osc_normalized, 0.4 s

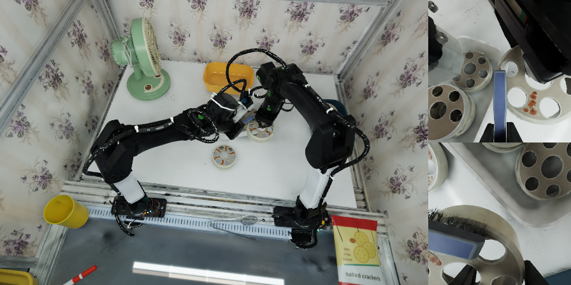R 322 -152 154, 2 4 -100, 89 -45 0, 41. L 292 -61 175, 47 -59 -66, -78 -62 0, 10. Camera -196 8 894, 49 3 -87, 7 -100 0

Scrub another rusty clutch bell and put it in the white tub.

[0.000, 0.002, 0.000, 0.000, 0.000, 0.000, 1.00, -0.052, -0.062, -0.020, 0.003, 0.009, -0.038, 1.00]
